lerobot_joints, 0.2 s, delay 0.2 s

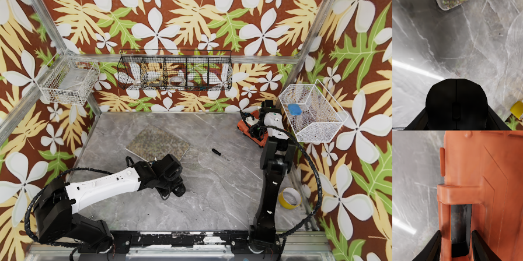R joints -12 137 123 -59 -6 -53, 526 -393 61, 29 2 -96, 63 -75 17, 38. L joints -53 86 59 -38 0 -90, 210 27 98, 24 -33 -91, 54 -74 40, 57. Camera -118 -57 882, 63 -1 -78, 0 -100 1
{"right_j1.pos": -11.8, "right_j2.pos": 136.7, "right_j3.pos": 122.7, "right_j4.pos": -59.0, "right_j5.pos": -5.5, "right_j6.pos": -52.5, "right_grip.pos": 40, "left_j1.pos": -53.1, "left_j2.pos": 86.3, "left_j3.pos": 59.2, "left_j4.pos": -38.4, "left_j5.pos": -0.1, "left_j6.pos": -89.7, "left_grip.pos": 60}

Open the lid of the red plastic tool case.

{"right_j1.pos": -12.1, "right_j2.pos": 142.3, "right_j3.pos": 127.3, "right_j4.pos": -64.4, "right_j5.pos": -7.8, "right_j6.pos": -51.8, "right_grip.pos": 40, "left_j1.pos": -53.1, "left_j2.pos": 86.3, "left_j3.pos": 59.2, "left_j4.pos": -38.4, "left_j5.pos": -0.1, "left_j6.pos": -89.7, "left_grip.pos": 32}
